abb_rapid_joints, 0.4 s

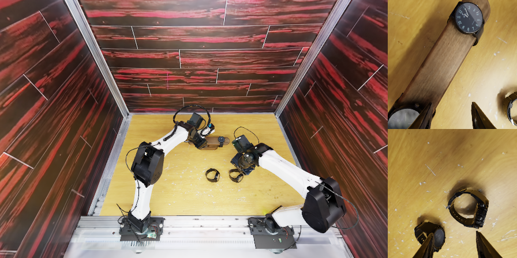R joints 28 82 59 -55 3 74, 255 -174 112, 22 6 -97, -69 -70 -19, 45. L joints -32 120 98 -43 16 23, 406 4 109, 21 -45 -87, -86 -51 6, 47. Camera -107 56 889, 62 0 -78, 0 -100 0
T_ROB_R: MoveAbsJ [28.3,81.9,59.5,-54.6,3.3,73.8], vmax, fine, tool0;
T_ROB_R: g_MoveTo 45.4;
T_ROB_L: MoveAbsJ [-31.7,119.5,98.3,-42.7,16.5,22.7], vmax, fine, tool0;
T_ROB_L: g_MoveTo 46.6;

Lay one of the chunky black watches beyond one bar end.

T_ROB_R: MoveAbsJ [31.3,85.3,60.9,-61.3,8.2,81.0], vmax, fine, tool0;
T_ROB_R: g_MoveTo 46.0;
T_ROB_L: MoveAbsJ [-32.1,117.8,95.7,-38.8,15.8,20.8], vmax, fine, tool0;
T_ROB_L: g_MoveTo 45.8;
